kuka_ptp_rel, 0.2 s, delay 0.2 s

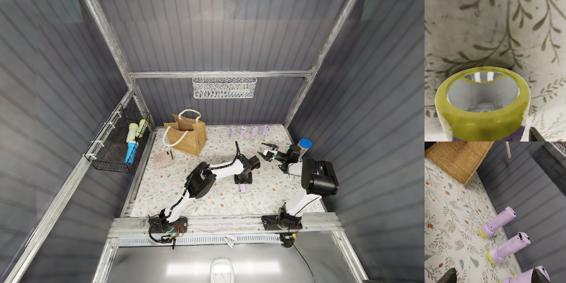R joints -16 99 36 50 -66 -60, 392 -253 153, 63 77 -9, 57 -37 73, 57. L joints -62 134 109 -56 5 -56, 223 -132 22, 0 -17 -98, -10 -98 17, 49. Camera -133 62 875, 63 0 -77, -2 -100 -1

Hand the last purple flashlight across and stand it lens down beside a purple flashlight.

R: PTP_REL {A1 0.11, A2 -6.48, A3 -6.90, A4 -0.04, A5 -0.41, A6 -3.03}
R: GRIP(56.2)
L: PTP_REL {A1 0.03, A2 -0.34, A3 0.12, A4 -0.62, A5 -0.09, A6 -0.23}
L: GRIP(19.0)
